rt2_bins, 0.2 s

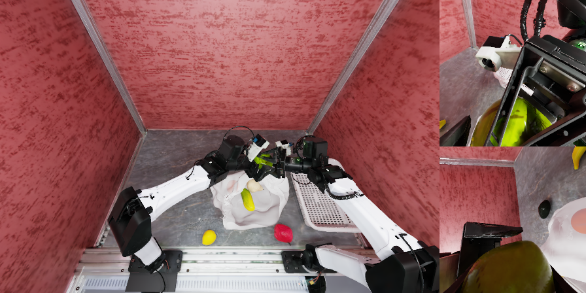R 304 -112 277, 32 89 -32, -10 -30 -95, 64. L 302 -121 281, 29 -90 -34, -91 -36 18, 90. Camera -51 57 799, 63 0 -77, 0 -100 1

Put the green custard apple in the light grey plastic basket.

0 126 123 130 128 127 128 86 127 133 130 128 128 128 1
